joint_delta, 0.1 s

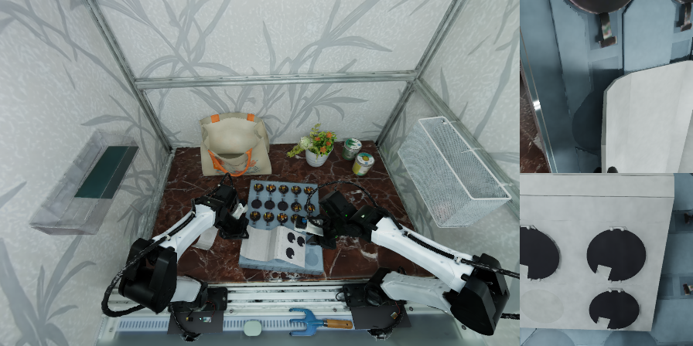R joints 39 67 47 -45 -19 -38, 167 -94 124, 8 51 -86, 99 -16 -1, 31. L joints -22 81 50 -52 28 -14, 195 136 87, -9 -48 -87, -16 -86 49, 1. Camera -106 65 881, 60 1 -80, -2 -100 -3

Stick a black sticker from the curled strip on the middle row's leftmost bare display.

R505509484527502506519 L500500500500500500499
